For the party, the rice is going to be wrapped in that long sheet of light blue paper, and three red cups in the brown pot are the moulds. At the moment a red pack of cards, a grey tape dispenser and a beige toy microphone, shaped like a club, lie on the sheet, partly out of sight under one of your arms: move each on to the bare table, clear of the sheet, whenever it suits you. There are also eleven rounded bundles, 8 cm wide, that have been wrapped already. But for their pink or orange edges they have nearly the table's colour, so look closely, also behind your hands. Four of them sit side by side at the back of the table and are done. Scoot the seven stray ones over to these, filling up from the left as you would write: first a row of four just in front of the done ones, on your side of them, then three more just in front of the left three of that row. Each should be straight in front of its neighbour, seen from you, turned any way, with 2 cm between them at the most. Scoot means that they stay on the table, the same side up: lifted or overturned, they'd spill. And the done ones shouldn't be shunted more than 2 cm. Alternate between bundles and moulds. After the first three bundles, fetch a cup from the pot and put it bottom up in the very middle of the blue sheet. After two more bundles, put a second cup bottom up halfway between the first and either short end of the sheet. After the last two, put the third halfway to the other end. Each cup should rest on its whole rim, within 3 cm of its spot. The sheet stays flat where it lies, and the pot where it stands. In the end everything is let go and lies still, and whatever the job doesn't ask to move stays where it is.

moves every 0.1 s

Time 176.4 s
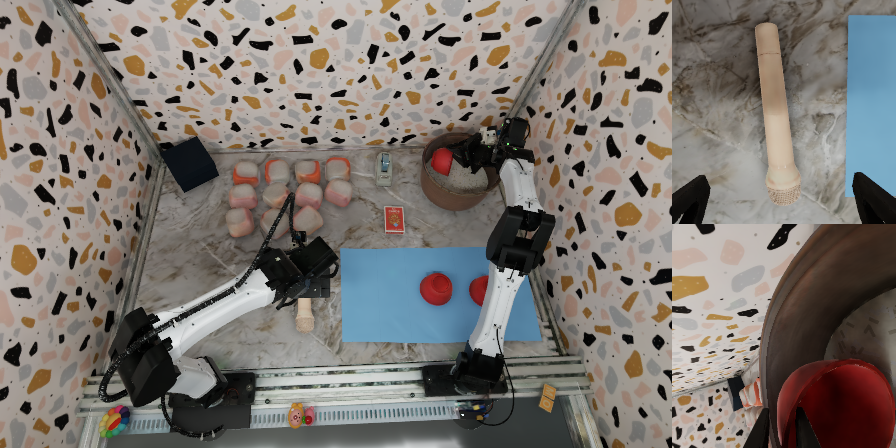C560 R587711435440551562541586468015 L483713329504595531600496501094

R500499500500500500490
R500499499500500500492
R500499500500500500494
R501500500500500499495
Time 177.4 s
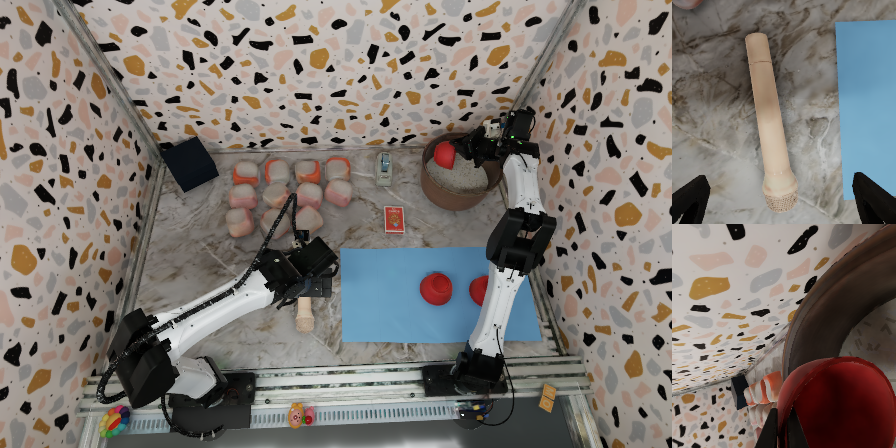C560 R587703435441551562542586470007 L485712330508593535600494495094

R510457490503499501500 L503489510512511492500
R508468490 L503490509509508493500
R498465486503496503500 L504490512510509493500
R487468481503493505500 L505489513511510492500
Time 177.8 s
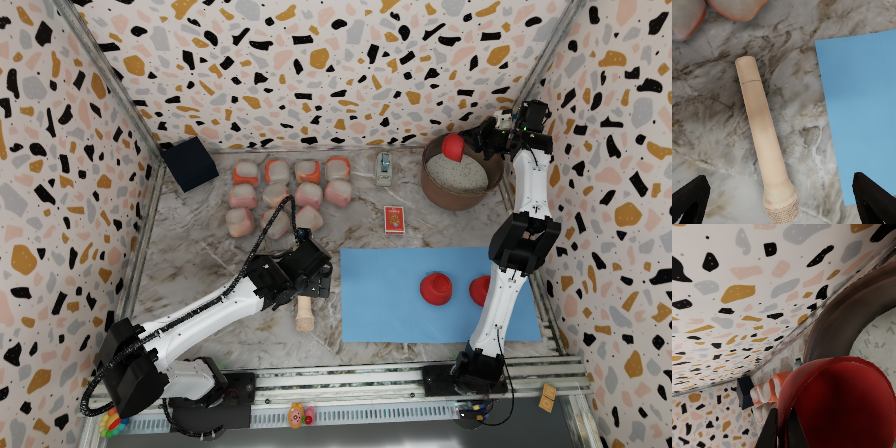C560 R590695434441550564542586471007 L485710333516589542598490485094

R482464478503492506500 L504489512511511491500
R474456473505490507500 L506486512512512490500
R468450469507489508500 L508485513512513490500
R462450466508488509500 L509486513513513490500
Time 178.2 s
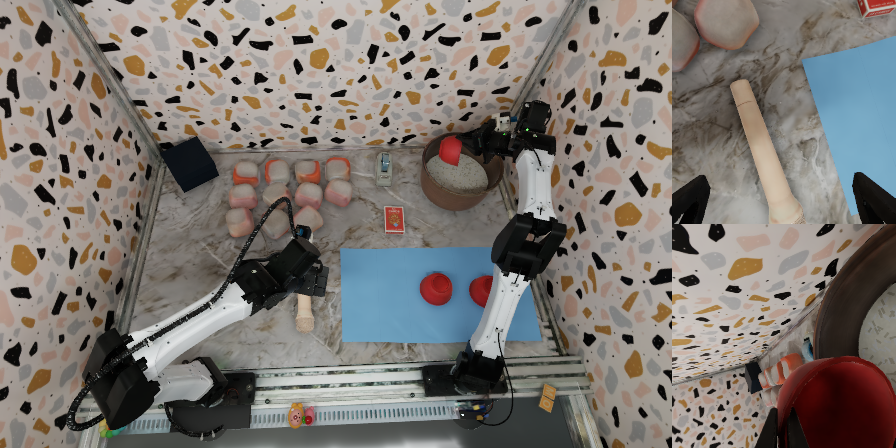C560 R586690427435548559538588471007 L486709336525584548596487474094

R467457475508489507500 L508488510510510491500
R465463477509488508500 L509487510510510491500
R463470475508488509500 L510484511511511490500
R459475468506487510500 L509484512513512489500
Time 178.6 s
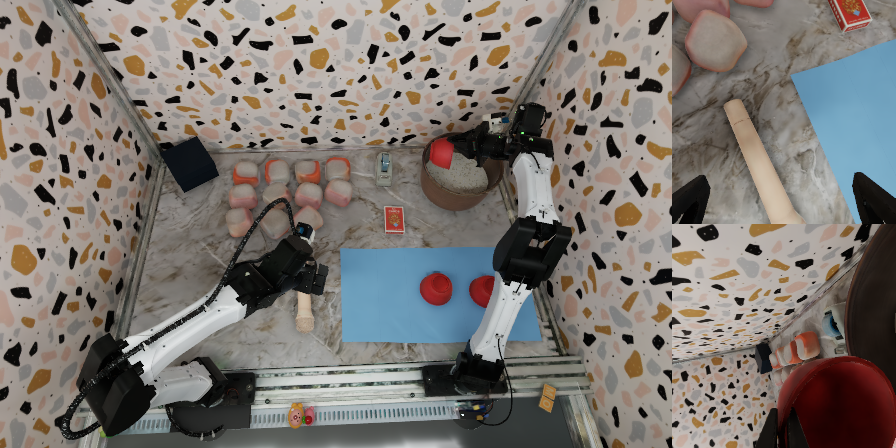C560 R577686419427542554535591476007 L487707338533579552592485464094

R467471475507490508500 L508485510511510490500
R466468476509489508500 L509483510512511490500
R465472473509489509500 L511481511512512489500
R460478467507487511500 L510481512514513488500
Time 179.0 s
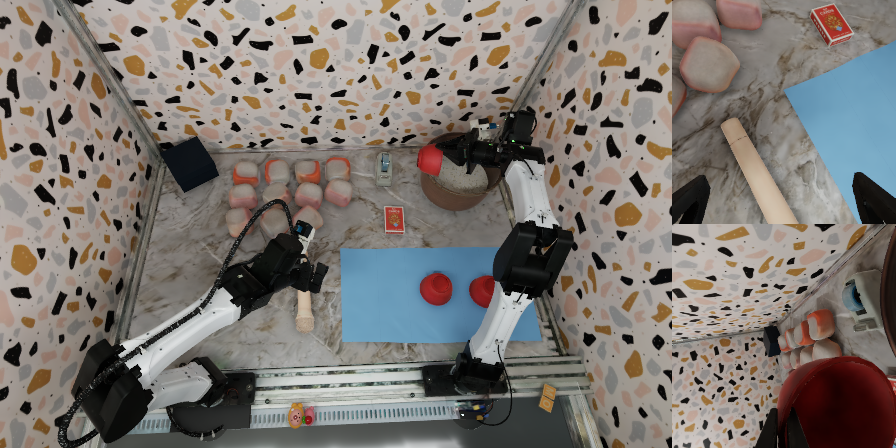C560 R567684412421537549531593480007 L487706341541573555588484456094

R467479474507489509500 L509481510512511489500
R467478475508489510500 L511480509513511489500
R466479473508488510500 L512477510514512489500
R461482467507487511500 L511477511515513488500
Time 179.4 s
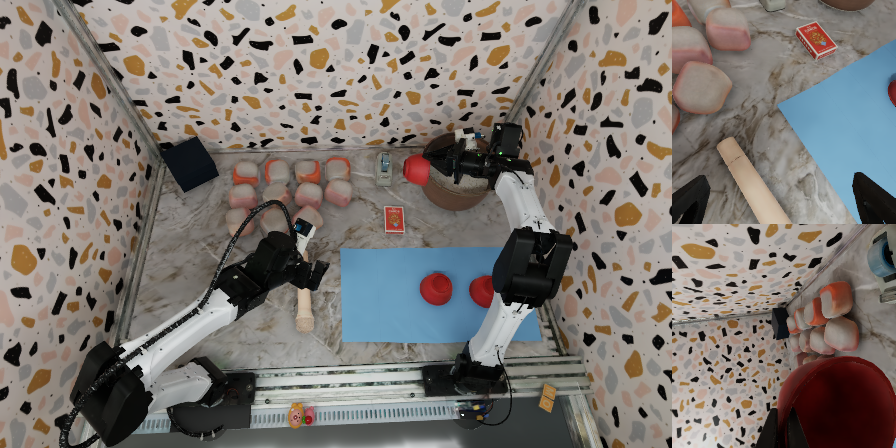C560 R558685405415530542525595483007 L488705344549566556583483447094

R468479473507489509500 L509478509513511489500
R468479473508489510500 L510477509513512489500
R468479471508489510500 L511476509514513488500
R463483466507487511500 L511476510516514488500
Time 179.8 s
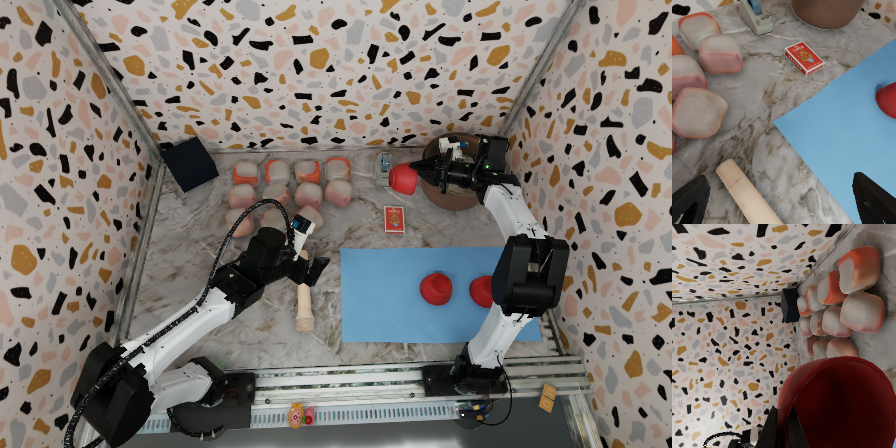C560 R548685397409523535519597486007 L489703347558558557577483439094

R469481473507489509500 L510479507513512490500
R469480473508488509500 L511479507514513490500
R469481472508489509500 L511480508514513489500
R465484466507487510500 L510481509515514489500
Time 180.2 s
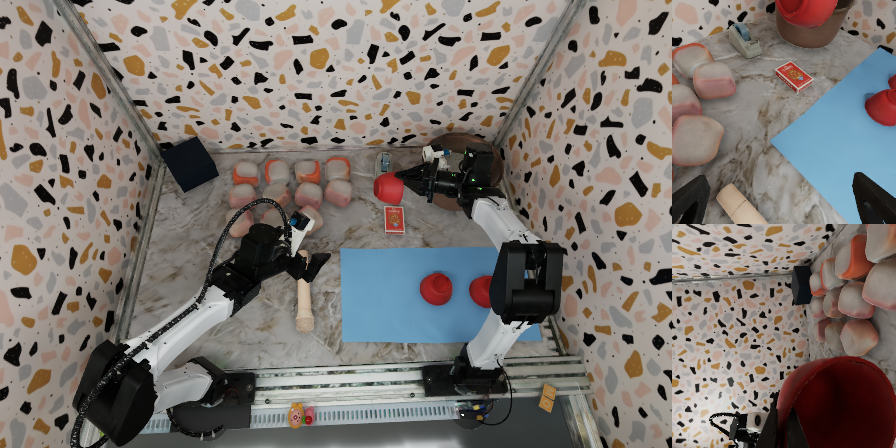C560 R539686389405515528513599489007 L491700350566550556571484431094

R471483472506489509500 L509483506513512490500
R472482472507489509500 L510480506514513490500
R471482471508489509500 L510478507515514489500
R468484466507489509500 L509478508516515489500
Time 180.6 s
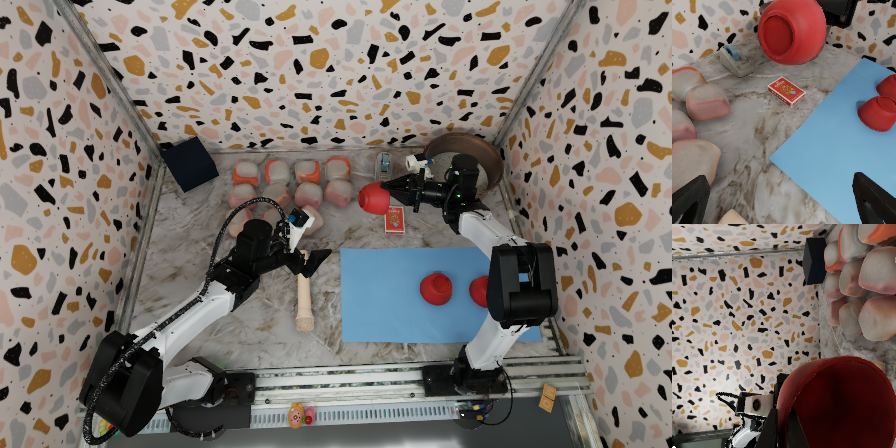C560 R529687382402508519506599491007 L492698353574541554563486424094

R475482473507491507500 L507481504514512491500
R480481477507492507500 L508480502514513491500
R484481480508493506500 L508479502515513490500
R483486479507493506500 L506480504514513491500
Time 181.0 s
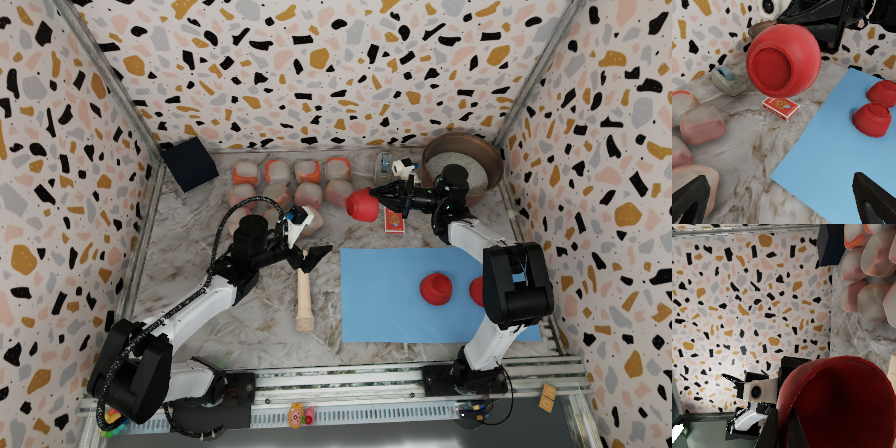C560 R522685376401501512501600494007 L494697355580533550556489418094

R483490479505493505500 L505481503513512491500
R487492483504494504500 L505480500513510492500
R491496487503496503500 L506478500513510492500
R492499489502497503500 L505479500513510492500
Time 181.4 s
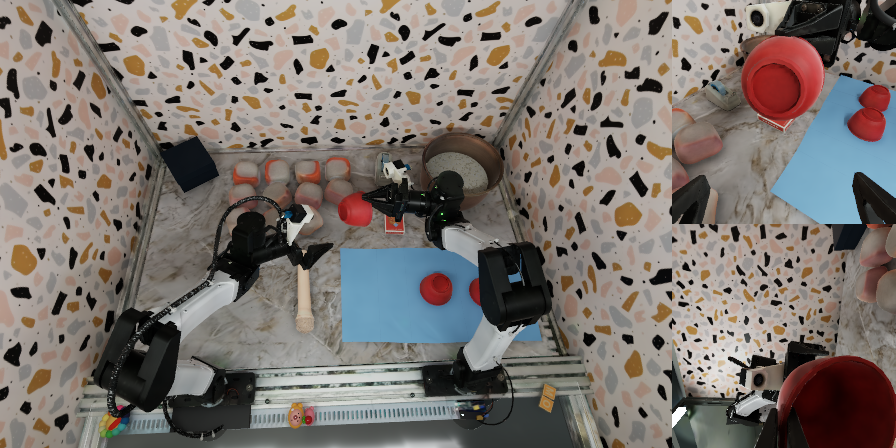C560 R518682371400497507497600498007 L495695357585526546550492414094

R492502489501497503500 L503481502513510493500
R491503490500497502500 L503480502513510493500
R492504492500497502500 L503478502513510492500
R493504493499498502500 L504476502514510492500
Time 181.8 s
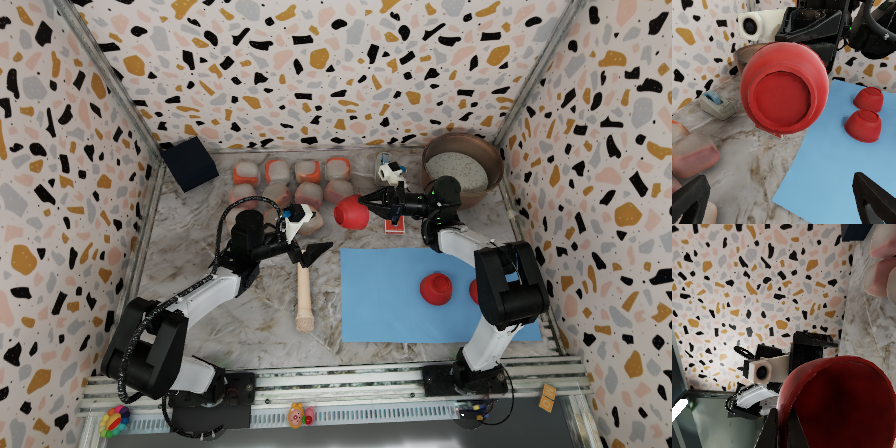C560 R516682369400495504495600499007 L495696358588522542544494411094

R495505495 L503476501512508493500
R497506496 L502476500511506494500
R498505498 L501477499510505495500
R499505499 L501479500509504496500
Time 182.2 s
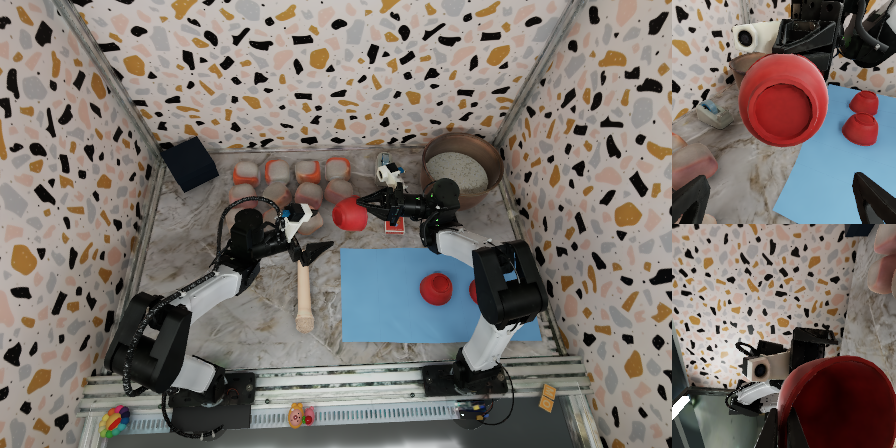C560 R515682368400494503494600499007 L496695358590518540541496409094

R499506499 L500480500508503496500
R499506499 L500482500508503497500
R499505499 L499485500507503497500
R499503500 L500489499505502498500
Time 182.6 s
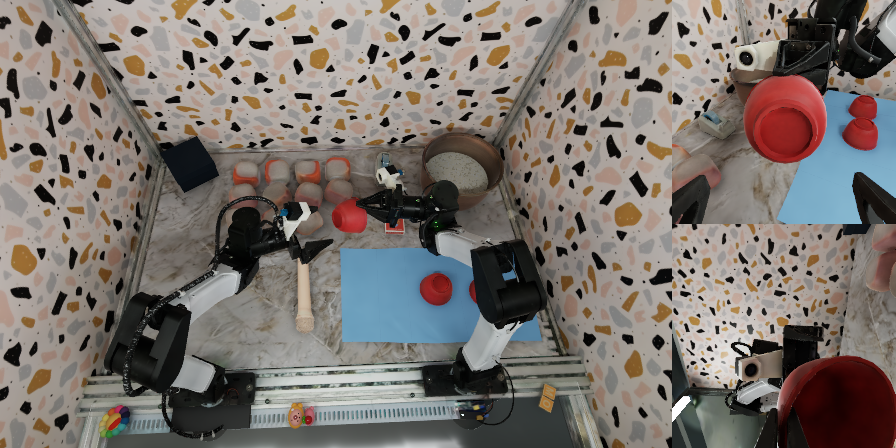C560 R515683367400494502494600498007 L496691359591514539539499408094

L500493499503501499500
L500496499
L500498500
hold
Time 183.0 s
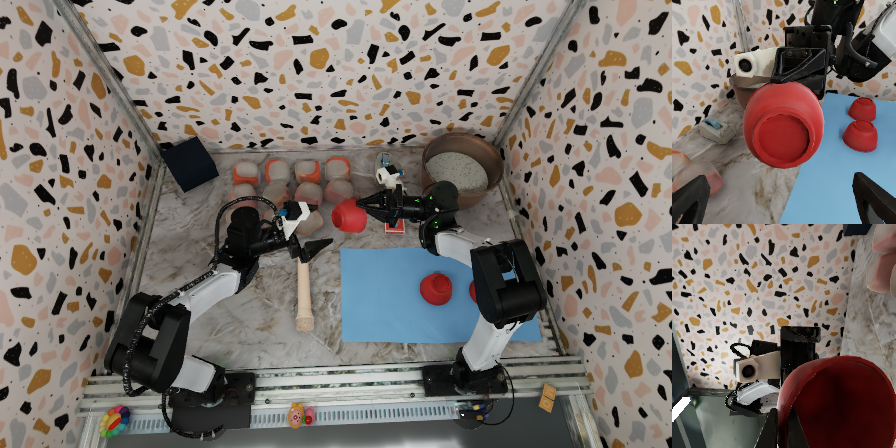C560 R515683368400494503494600498007 L496690359592513538538501408094

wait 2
L502496500498500504500
L504493501497500508500
L506492500495499512500
L505497500492498515500
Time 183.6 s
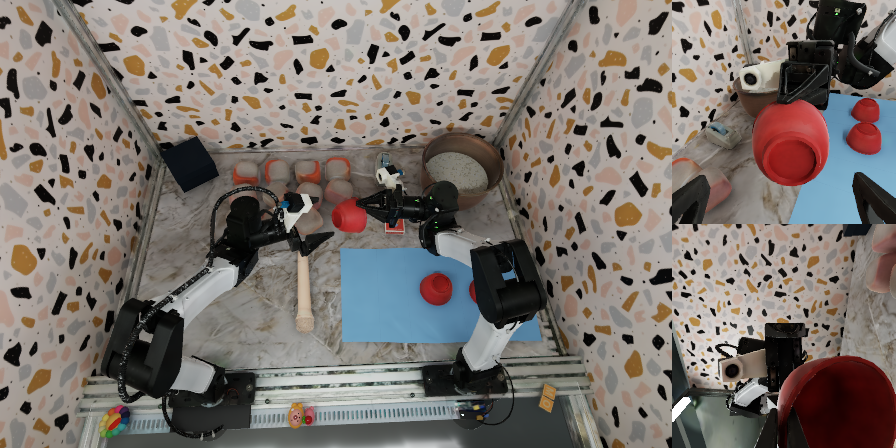C560 R515683368400494503494600498007 L497683361591516539538505408094

L512513500491498513500
L517525502490498510500
L513531502491498508500
L514531506492498506500
